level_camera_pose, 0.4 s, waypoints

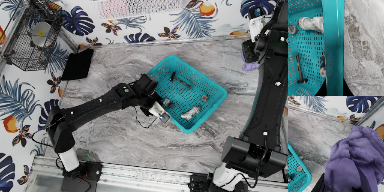R 251 540 401, 11 78 62, 98 -19 6, 36. L -101 759 307, 43 90 6, -69 37 -62, 11. Camera 843, -21 88 43, 97 24 0
R563635350511578562598481506036 L475690327543590506431537438011

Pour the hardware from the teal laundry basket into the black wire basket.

R563635350511578561598481506031 L461672332551584517444548433000
